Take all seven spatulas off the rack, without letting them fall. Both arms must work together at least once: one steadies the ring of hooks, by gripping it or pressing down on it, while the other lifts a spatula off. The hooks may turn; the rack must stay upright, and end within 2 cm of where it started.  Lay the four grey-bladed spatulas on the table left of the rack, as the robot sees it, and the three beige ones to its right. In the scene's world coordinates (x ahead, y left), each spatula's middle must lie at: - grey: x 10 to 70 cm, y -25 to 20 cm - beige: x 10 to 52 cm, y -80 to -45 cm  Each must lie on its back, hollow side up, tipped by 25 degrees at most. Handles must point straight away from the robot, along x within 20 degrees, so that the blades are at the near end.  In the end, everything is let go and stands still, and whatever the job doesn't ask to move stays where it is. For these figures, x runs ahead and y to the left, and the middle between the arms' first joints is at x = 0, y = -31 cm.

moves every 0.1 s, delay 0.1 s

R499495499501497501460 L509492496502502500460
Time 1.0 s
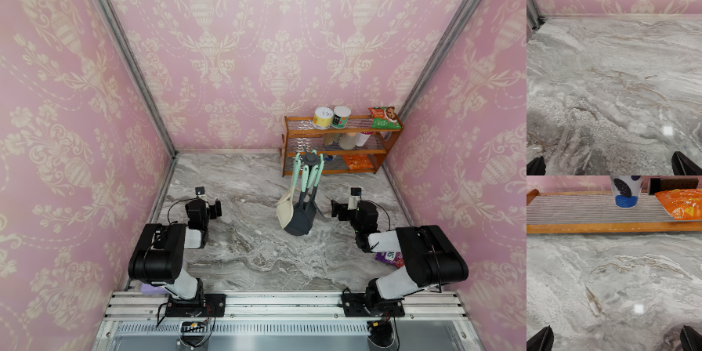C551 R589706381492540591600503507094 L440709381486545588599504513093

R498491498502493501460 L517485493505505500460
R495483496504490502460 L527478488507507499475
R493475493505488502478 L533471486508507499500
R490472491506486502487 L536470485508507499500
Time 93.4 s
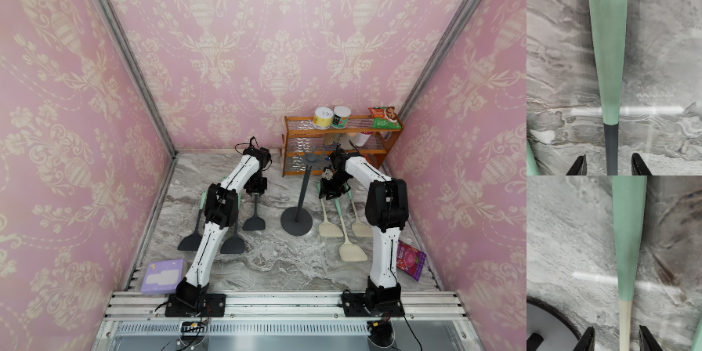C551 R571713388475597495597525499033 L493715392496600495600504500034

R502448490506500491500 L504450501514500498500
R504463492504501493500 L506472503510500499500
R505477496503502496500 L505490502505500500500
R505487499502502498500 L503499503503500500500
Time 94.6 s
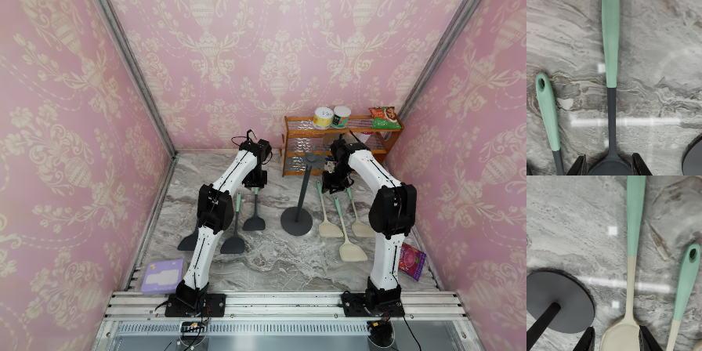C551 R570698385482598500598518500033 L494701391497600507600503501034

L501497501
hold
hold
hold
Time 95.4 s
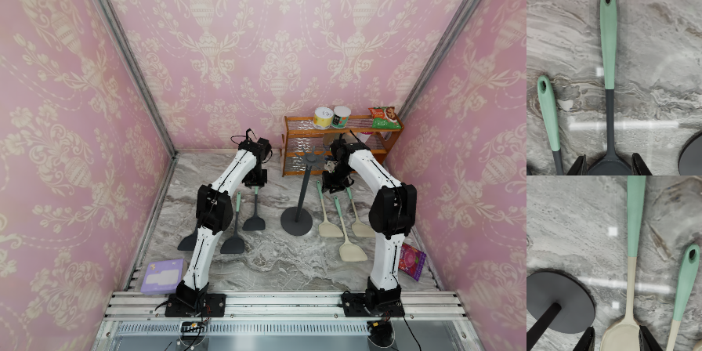C551 R570698386482598501598518500033 L494699392498600509600502501034

hold
hold
hold
hold
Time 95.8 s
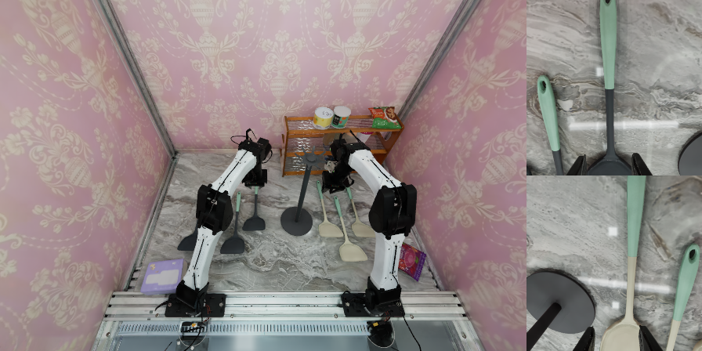C551 R570698386482598501598518500033 L494699392498600509600502501034

hold
hold
hold
hold
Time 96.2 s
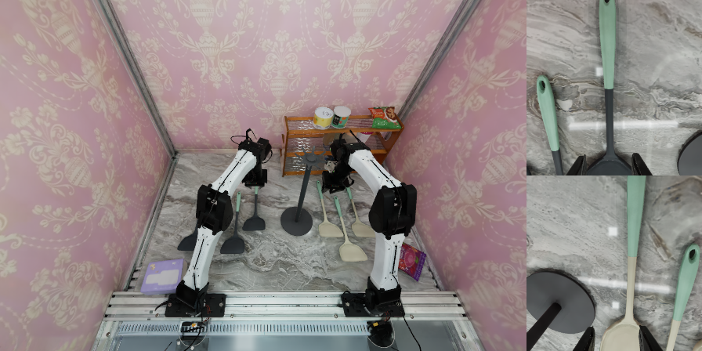C551 R570698386482598501598518500033 L494699392499600509600501501034

done
